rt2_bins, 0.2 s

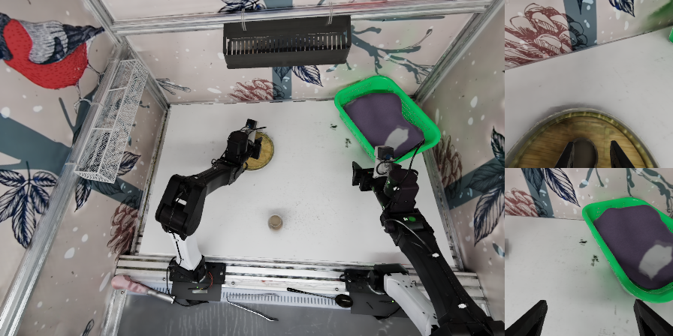R 345 -268 187, 89 9 -45, 11 -99 0, 87. L 505 110 83, 80 -32 -51, -37 -93 0, 35. Camera 5 10 925, 40 12 -91, 5 -99 -11

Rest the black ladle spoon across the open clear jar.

0 128 128 128 128 128 128 21 116 107 126 130 135 117 163
